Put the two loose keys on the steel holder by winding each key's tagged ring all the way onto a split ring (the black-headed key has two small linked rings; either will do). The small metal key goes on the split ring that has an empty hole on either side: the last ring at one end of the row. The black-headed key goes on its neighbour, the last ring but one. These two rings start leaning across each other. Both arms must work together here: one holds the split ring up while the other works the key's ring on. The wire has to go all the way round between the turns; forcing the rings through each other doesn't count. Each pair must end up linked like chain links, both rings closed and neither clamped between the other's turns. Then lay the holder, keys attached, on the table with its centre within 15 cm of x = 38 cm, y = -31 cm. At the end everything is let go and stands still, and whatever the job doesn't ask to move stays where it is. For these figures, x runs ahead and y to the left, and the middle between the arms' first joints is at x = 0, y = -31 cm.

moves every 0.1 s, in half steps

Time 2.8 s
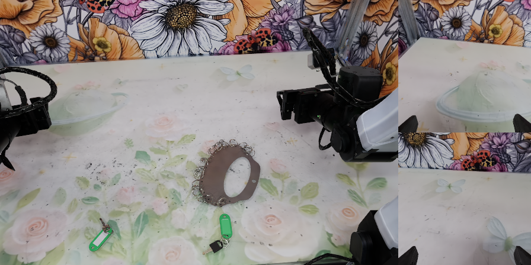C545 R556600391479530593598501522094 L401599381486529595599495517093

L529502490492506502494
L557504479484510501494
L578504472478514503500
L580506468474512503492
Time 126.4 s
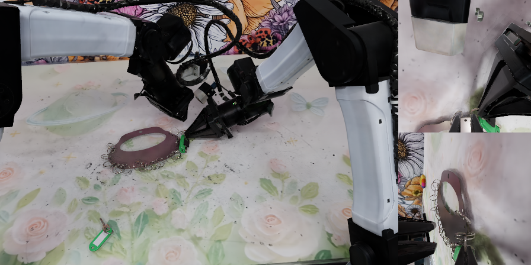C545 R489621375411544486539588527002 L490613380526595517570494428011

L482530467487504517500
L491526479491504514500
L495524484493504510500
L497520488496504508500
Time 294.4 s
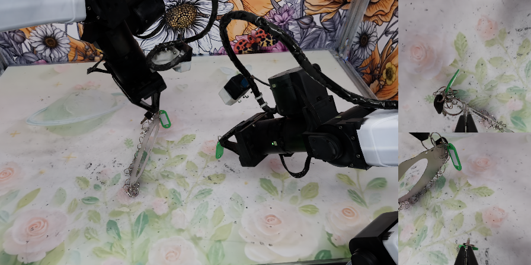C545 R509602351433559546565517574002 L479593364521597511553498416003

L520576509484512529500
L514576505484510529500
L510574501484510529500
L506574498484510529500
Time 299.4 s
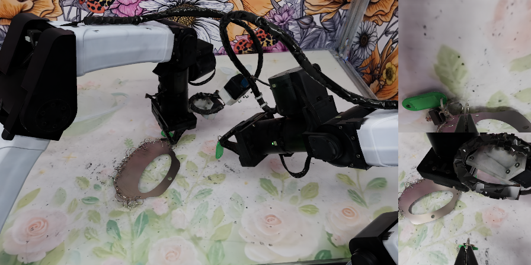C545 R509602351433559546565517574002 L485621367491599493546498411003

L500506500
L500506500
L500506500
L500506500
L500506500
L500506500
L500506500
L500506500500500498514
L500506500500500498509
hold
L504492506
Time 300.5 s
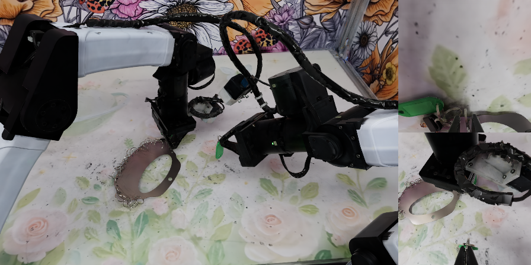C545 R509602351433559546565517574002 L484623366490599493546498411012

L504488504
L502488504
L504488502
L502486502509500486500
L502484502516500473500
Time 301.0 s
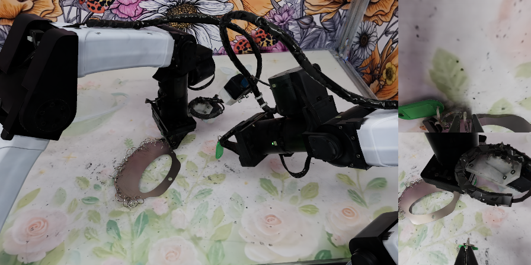C545 R509602351433559546565517574002 L484624366491599494546498411012

L502478500522500461500
L509468511527500451500
L515468523531500446500
L521468527533500442500
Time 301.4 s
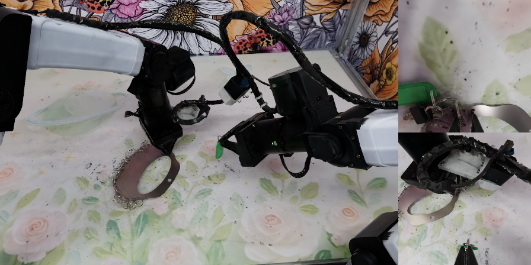C545 R509602351433559546565517574002 L481623362508600501546497411012

L523470527535500442500
L526468529535502442500
L528468530535502440500
L526470529535502440500
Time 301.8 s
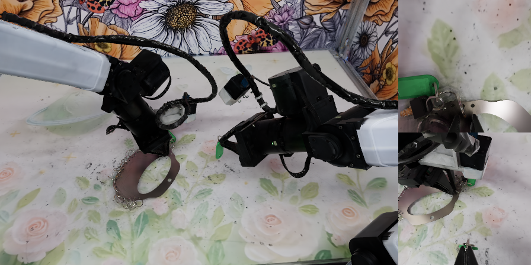C545 R509602351433559546565517574002 L480623362531594513547497412012

L525472527535502442500
L525472525535502444500
L523474523535502444500
L519476519533502444500
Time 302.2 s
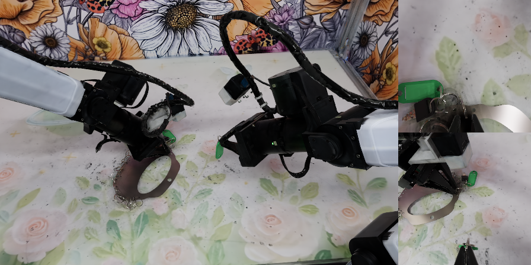C545 R509602351433559546565517574002 L481623363553581525546498411012

L515476517533502446500
L511478517531500446500
L509480515522500461500
L509480515515500475500
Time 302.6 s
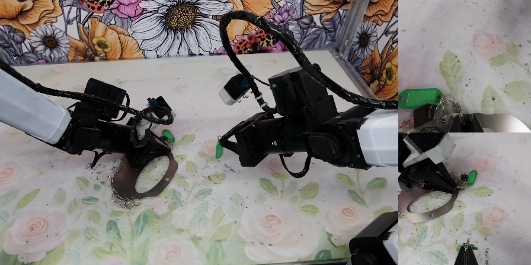C545 R509602351433559546565517574002 L482622363568565533545499411012

L509482513509500484500
L505482510507500488500
L504488506505500490500
L502492504502500492500
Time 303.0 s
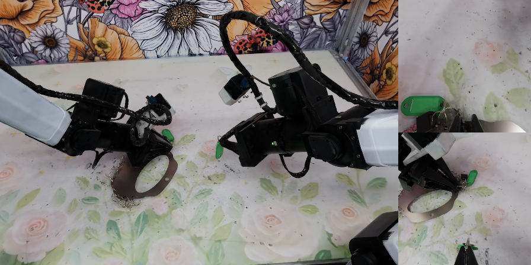C545 R509602351433559546565517574002 L482620365570562535545500411012

L502494502502500494500
L502496500
hold
hold
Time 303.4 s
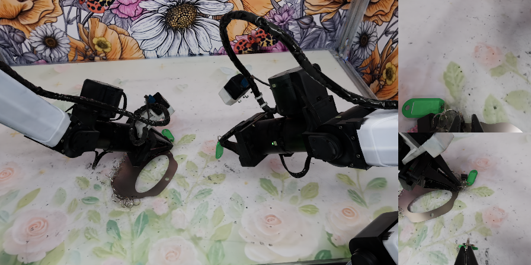C545 R509602351433559546565517574002 L483620365572560536545499411012

hold
hold
hold
L496504500502490502500
L494506498506482502500
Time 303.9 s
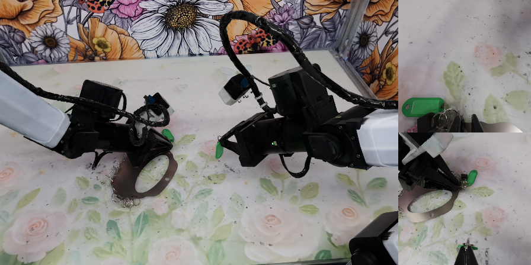C545 R509602351433559546565517574002 L482620364571560537547499412012

L494506498512474505500
L496498504516470505500
L496496506516468507500
L490496507516464507500
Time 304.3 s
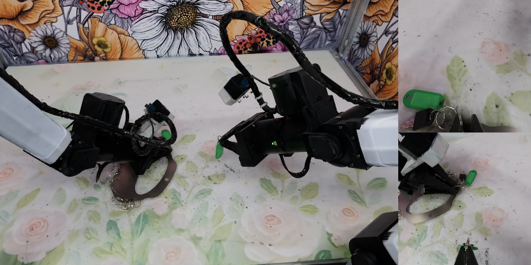C545 R509602351433559546565517574002 L482622364565558548556506418012

L488498507514464509500
L484498505514462509500
L486496507512470507500
L486496505508480504500
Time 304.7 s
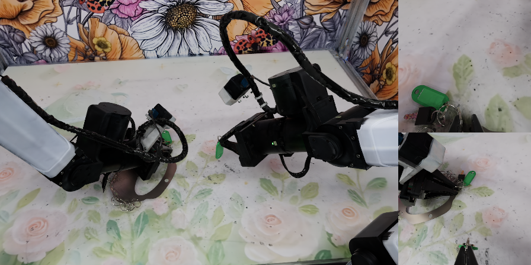C545 R509602351433559546565517574002 L482622364557556559566512426012

L488496507504486504500
L490498505502490504500
L494498504502492504500
L494498502502494504500
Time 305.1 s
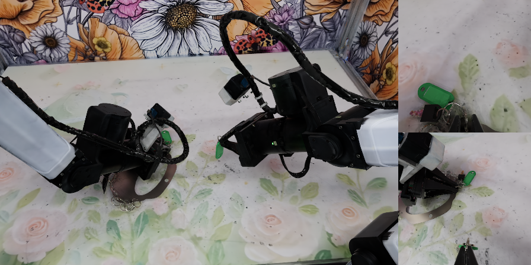C545 R509602351433559546565517574002 L481622364555556562568513428012

L496498500
L496498500
hold
hold
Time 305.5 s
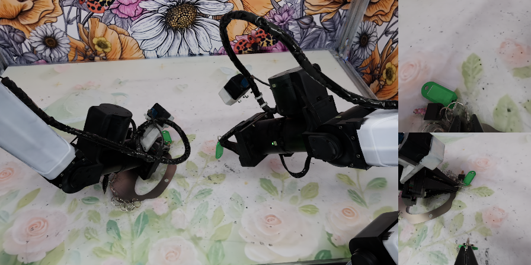C545 R509602351433559546565517574002 L481622365553557563570514430012

hold
hold
hold
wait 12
L502500498506502494500
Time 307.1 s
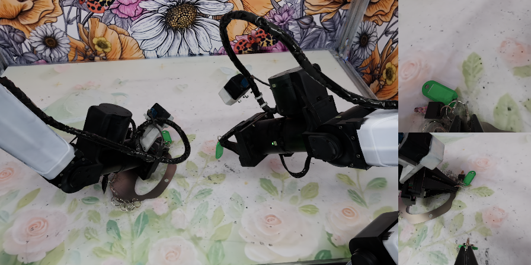C545 R509602351433559546565517574002 L480622365552557563570514430012

L504502496511502489500
L504502496511502489495
L508502502509502490495
L508502504504502494495
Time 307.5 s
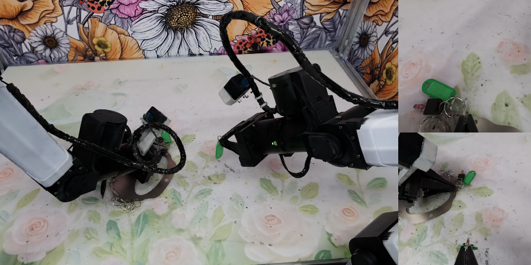C545 R509602351433559546565517574002 L480622364555553565570515430003

L508500504
L508500504
L508502504
L506500502
